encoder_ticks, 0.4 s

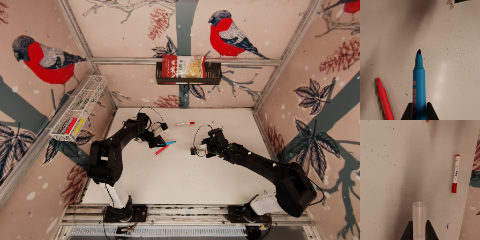R joints 33 84 50 -13 -2 -75, 328 -88 119, 54 39 -75, 76 16 63, 14. L joints -8 103 74 -51 45 52, 334 137 126, 0 -70 -71, -90 -31 31, 14. Camera -100 46 874, 64 0 -77, 0 -100 1
2421,3008,2613,1902,2025,1199,14,1958,3225,2889,1468,2557,2636,14

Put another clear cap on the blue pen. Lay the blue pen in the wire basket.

2492,3031,2622,2020,2113,1255,0,1925,3246,2942,1408,2595,2646,0
